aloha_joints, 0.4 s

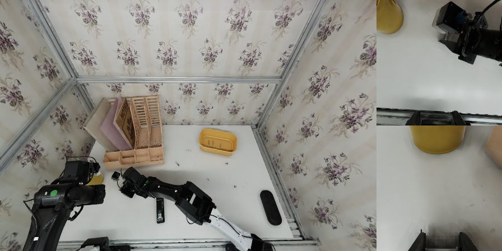R joints 60 152 118 -6 -11 -6, 293 302 17, 21 75 -63, 96 -28 -2, 31. L joints 4 56 64 -79 0 0, 181 314 211, 33 3 -94, 7 -100 -1, 28. Camera -63 -26 883, 68 -3 -73, -2 -100 2
[0.062, 0.969, 1.109, -1.377, 0.009, 0.004, 0.32, 1.048, 2.657, 2.060, -0.109, -0.192, -0.110, 0.35]

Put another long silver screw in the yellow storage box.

[0.062, 0.969, 1.109, -1.377, 0.009, 0.004, 0.31, 1.049, 2.638, 2.072, -0.062, -0.200, -0.110, 0.31]
